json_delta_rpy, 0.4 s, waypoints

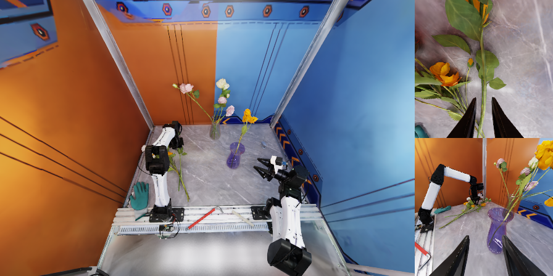R 198 -219 252, 57 82 -1, 82 -57 1, 55. L 433 279 81, 9 2 -100, 24 -97 0, 26. Camera -133 59 878, 64 -1 -77, -2 -100 -1

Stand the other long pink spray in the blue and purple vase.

{"right": {"position": {"x": -0.1, "y": 0.2, "z": 0.1}, "rotation": {"roll": 0.0, "pitch": 0.0, "yaw": 0.1}}, "left": {"position": {"x": 4.2, "y": -0.9, "z": -33.3}, "rotation": {"roll": -0.1, "pitch": 0.4, "yaw": -0.2}, "grip": 0.27}}
